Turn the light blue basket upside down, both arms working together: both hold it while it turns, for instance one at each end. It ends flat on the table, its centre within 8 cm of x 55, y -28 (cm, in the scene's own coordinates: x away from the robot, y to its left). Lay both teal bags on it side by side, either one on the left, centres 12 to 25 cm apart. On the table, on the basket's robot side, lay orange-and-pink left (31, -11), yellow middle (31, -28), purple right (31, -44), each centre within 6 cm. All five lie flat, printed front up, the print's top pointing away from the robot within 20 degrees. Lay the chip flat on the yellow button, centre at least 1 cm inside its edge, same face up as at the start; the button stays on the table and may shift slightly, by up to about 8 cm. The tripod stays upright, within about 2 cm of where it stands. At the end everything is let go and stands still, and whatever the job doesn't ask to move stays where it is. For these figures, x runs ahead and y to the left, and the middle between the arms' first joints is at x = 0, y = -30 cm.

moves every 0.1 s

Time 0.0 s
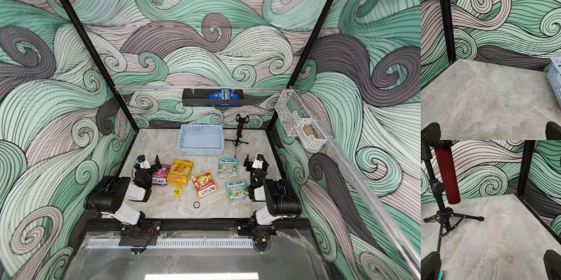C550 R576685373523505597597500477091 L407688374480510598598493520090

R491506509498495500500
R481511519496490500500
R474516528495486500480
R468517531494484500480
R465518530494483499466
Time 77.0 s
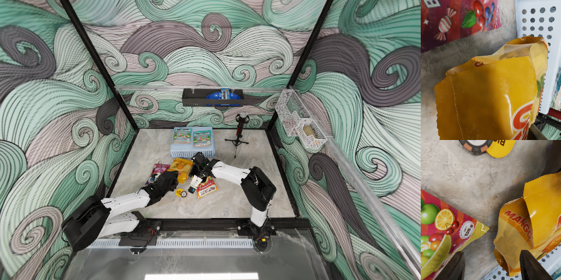C550 R476702347450585516419448526049 L450706351520562576518421559051

L505479510508498495490
L506477511508498495490
L506477511508498495490
L505479511508498495490
L503484508506498496490
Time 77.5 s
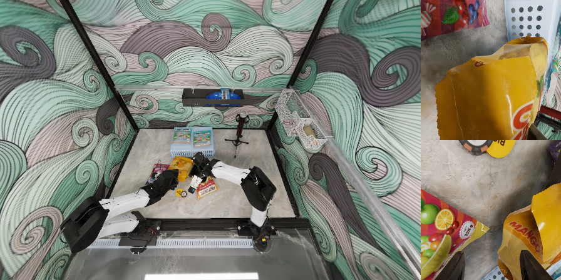C550 R476702347450585516419448526049 L451703353521559578517419556051

L501492505503498498490
L500497502
hold
hold
hold
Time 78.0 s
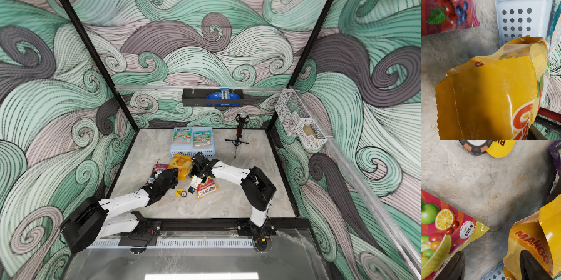C550 R476702347450585516419448526049 L452700354520556580514417554051

hold
hold
hold
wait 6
L491491497502496499490
L482481494505490497490
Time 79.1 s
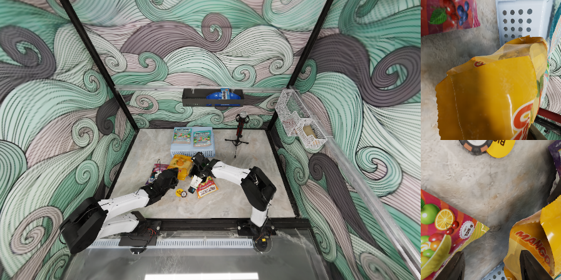C550 R476702347450585516419448526049 L451699354520555581512416553051

L471474496507487496490
L462476498508485497490
L456488502505485499490
L452497505502486501490
L453503508500488502490
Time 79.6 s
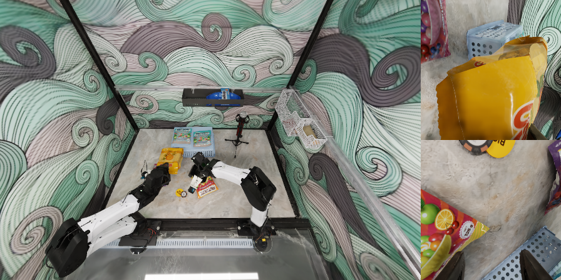C550 R476702347450585516419448526049 L438686356507542590496410543051

L458504510500491502490
L464506513500495502490
L468506517500497502490
L471506521500499501490
L474505524501500501490
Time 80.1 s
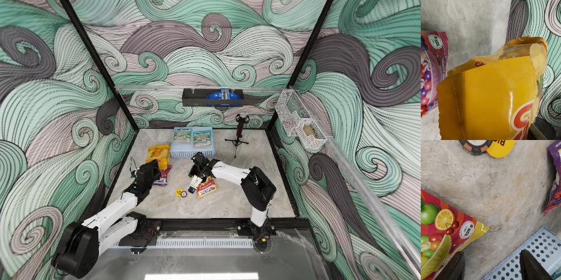C550 R476702347450585516419448526049 L420689363493545589491411544051

L477500528502501501490
L479494532504502500490
L480491535505502500490
L479491535505501501490
L479494535504501501490
